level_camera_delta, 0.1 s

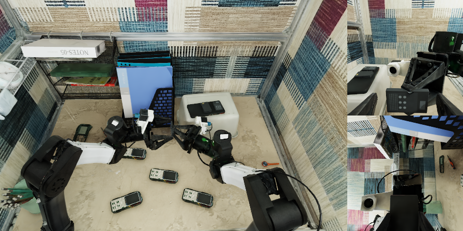R 13 642 460, -87 -5 50, -8 100 -4, 34. L -12 635 463, 99 -11 11, 11 -2 -99, 75. Camera 879, 1 77 64, 100 -1 0

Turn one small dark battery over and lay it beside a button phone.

R500500500500500500493 L502503500499499501501
